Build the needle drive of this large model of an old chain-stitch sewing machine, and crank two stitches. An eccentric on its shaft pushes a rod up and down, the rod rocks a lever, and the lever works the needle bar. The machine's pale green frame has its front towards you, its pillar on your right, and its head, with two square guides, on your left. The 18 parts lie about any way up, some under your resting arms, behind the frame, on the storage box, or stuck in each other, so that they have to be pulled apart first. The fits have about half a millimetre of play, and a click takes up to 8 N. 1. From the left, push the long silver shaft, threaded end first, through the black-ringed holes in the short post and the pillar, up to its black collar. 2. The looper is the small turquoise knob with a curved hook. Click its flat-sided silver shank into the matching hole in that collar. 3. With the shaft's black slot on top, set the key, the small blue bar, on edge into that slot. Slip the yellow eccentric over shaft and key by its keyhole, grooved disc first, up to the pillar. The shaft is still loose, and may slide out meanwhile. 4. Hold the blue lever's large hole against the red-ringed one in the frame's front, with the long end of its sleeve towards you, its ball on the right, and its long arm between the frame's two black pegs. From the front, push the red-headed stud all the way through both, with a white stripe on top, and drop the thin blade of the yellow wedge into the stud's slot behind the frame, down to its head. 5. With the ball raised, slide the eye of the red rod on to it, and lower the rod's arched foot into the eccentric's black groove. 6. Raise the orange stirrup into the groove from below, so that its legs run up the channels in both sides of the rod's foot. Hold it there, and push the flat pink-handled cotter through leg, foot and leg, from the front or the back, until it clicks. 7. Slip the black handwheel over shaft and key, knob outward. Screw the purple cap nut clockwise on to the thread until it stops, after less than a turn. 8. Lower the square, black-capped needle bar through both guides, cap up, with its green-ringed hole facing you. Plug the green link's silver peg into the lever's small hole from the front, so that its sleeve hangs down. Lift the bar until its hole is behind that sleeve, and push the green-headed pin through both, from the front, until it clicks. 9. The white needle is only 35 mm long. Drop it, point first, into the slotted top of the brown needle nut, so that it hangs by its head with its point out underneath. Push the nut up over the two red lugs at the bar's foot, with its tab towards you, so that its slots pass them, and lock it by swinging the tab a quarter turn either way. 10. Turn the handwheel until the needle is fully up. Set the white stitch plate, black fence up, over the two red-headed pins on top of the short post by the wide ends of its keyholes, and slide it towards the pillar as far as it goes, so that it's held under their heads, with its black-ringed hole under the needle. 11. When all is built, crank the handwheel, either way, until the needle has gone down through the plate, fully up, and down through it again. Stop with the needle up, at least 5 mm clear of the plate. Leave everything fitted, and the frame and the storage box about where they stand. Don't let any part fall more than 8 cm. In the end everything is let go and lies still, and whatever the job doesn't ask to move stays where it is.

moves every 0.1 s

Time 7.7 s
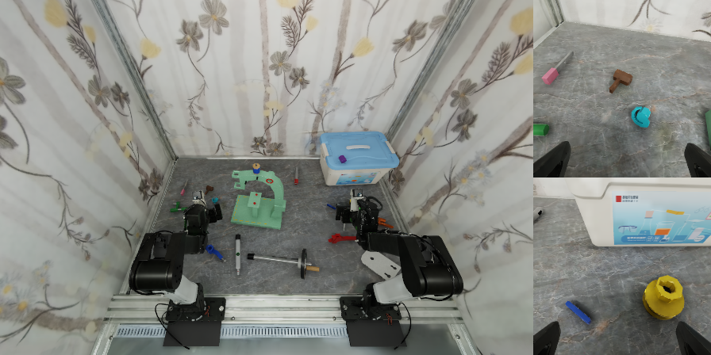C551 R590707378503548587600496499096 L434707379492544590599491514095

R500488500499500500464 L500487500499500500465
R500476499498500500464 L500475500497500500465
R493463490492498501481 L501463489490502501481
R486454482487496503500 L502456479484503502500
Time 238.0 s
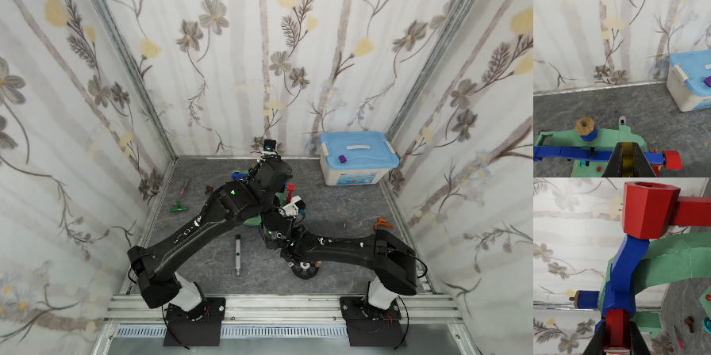C551 R500655360489502599504600499019 L504629365514540590599499485010

R505499505501502511490
R505500505501502508490
R504500505500502506490
R504500505500502504490
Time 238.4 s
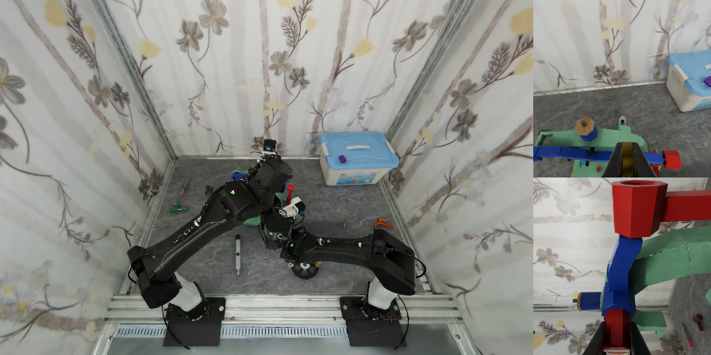C551 R500655360489500599498600500019 L504629365514540590599499485010

R505500505500502503490
R504500505500502503490
R504500505500502503490
R504500505
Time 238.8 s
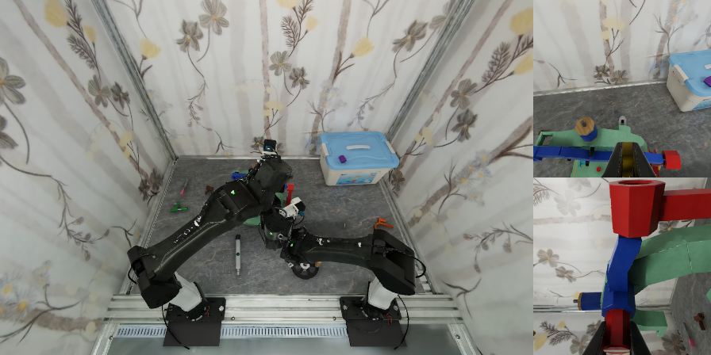C551 R500655360489500599497600500019 L504629365514540590599499485010

R504500505
R504500505
R504500505
R504500505
R504500505
R504500505
R504500505
R502500503500501500490
R501500501
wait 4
R501500501500500500521
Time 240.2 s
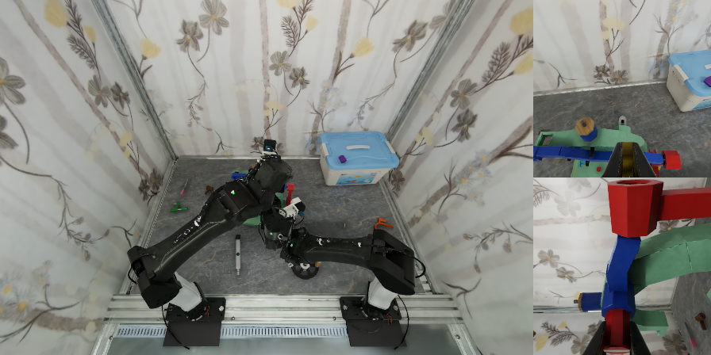C551 R500655360489500599496600500021 L504629365514540590599499485010

R501500501500500500521
R500500500500500500515
R496501496
R495501495
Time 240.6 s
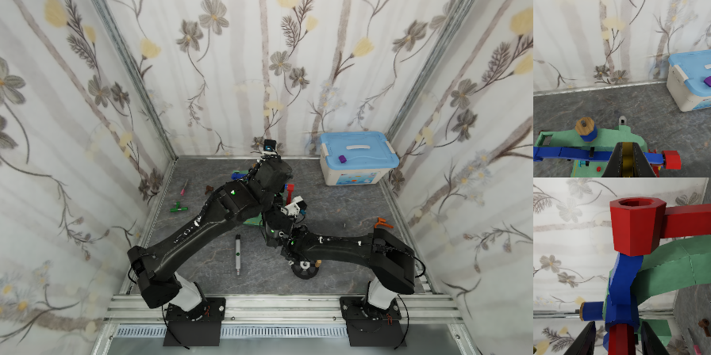C551 R502655362491499600495600500038 L504629365514540590599499485010

R495501496
R495501496
R496501496
R497501498
R498501499
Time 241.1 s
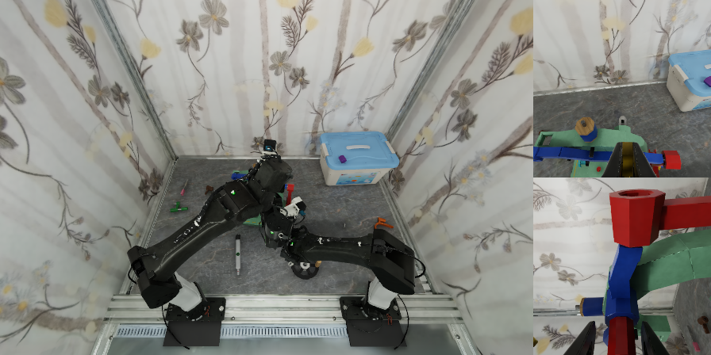C551 R501655361490500600495600500038 L504629365514540590599499485010

R499501500
hold
hold
hold
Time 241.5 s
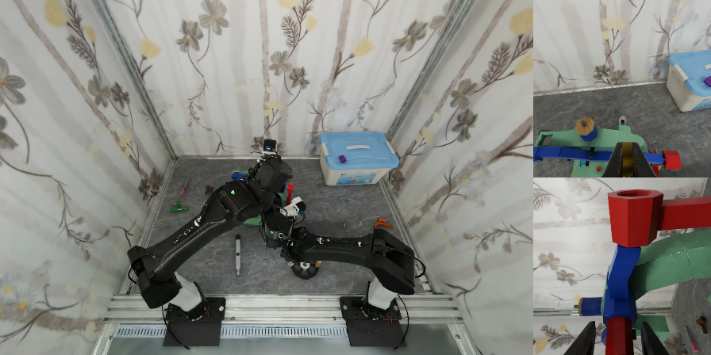C551 R501655361490500600496600500038 L504629365514540590599499485010

hold
R501500489 L501501510503500501492
R503500477 L502502519506500501492
R506500469499495495500 L504504525509500502492
R513498467499492492500 L505503528510500502492
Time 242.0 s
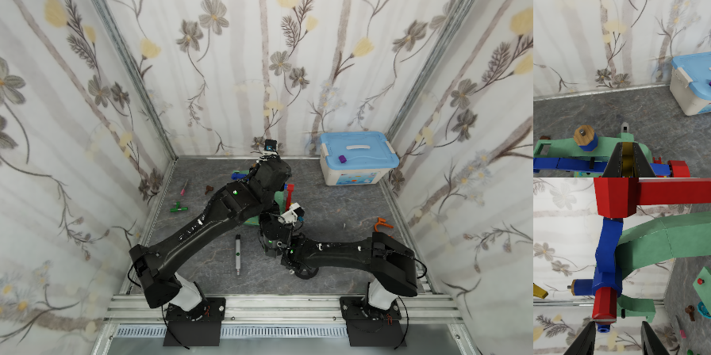C551 R499658354485502599501600498038 L504631369513537592599502485010

R526493479498489489500 L507498528511501501492
R531493488498486487500 L509496528511502500492
R532500497497484483500 L509495529511502500492
R530507502497482480500 L510496529511502501492
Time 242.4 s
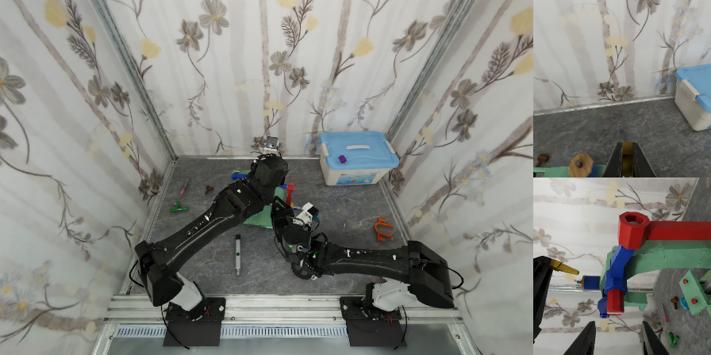C551 R509656349473507596510599496038 L504630376512528595599504486010

R528512503497481479500 L510498528511503501492
R526514500496479478500 L509501527510503501492
R525514496496478478500 L508507519509503501492
R525513494496477478500 L508510512508503500492
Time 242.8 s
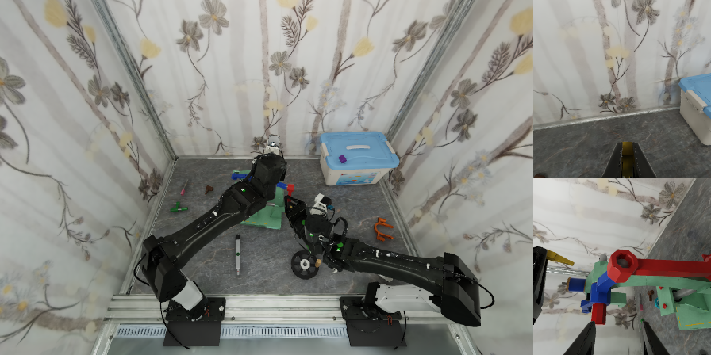C551 R518658351459517590529596495038 L505632383512521597599508486009

R525515492496477478500 L507509507506502500492
R525517491496477478500 L505504505505502499492
R525518489496476478500 L504499504505502498492
R525519488496476478500 L504502503503502498492
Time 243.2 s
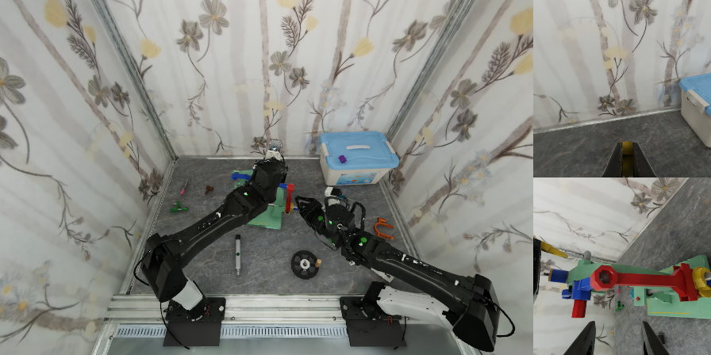C551 R528660351449530580546589497038 L506635384513518598599509485010

R524518486496475478500 L503504503
R521514486497476480500 L502503502
R513506487499480486500 L502502502
R510498488501482489500 L502503502
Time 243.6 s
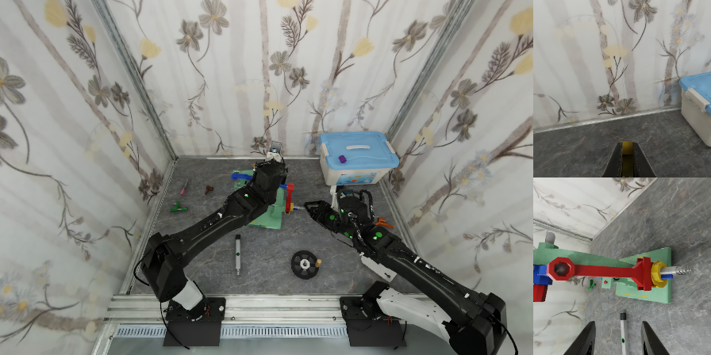C551 R536667350443546568562578500038 L506637384513518598599509485010

R509494489502484492500 L502502502
R511491493503486493500 L502502502
R510490494504488494500 L502502502
R507489494504489495500 L502501502
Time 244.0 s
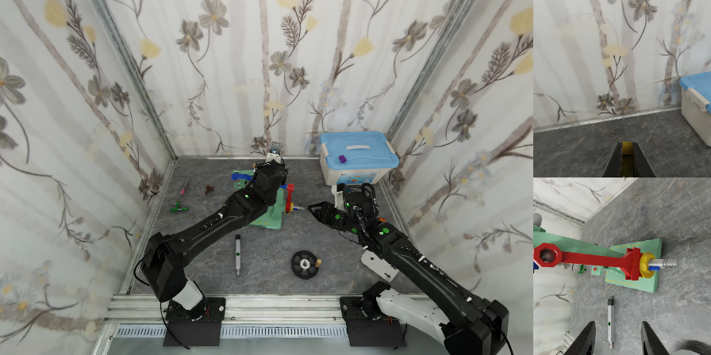C551 R540669348440553560568573504038 L506638384513518598599508485010

R506490495504490496500 L502500502
R507490497504491496500 L502500502
R508491498504492496500 L501500502
R506491499504493496500 L501500502
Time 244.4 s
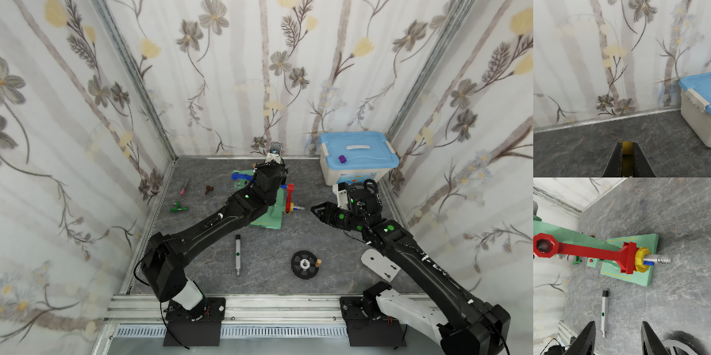C551 R543669347438556555571570509038 L507638384513517598599508485010

R503492500504494498500
R501491500505496499500
R501491501505497500500
R501489502505498501500
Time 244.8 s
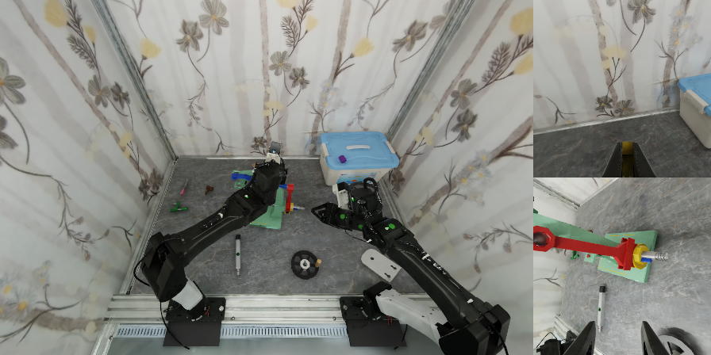C551 R543669347438558553572568511038 L507638384514516598598508484010

R501489502505499501500
R500489502505499501500
R500490502504499501500
R500492502503500501500
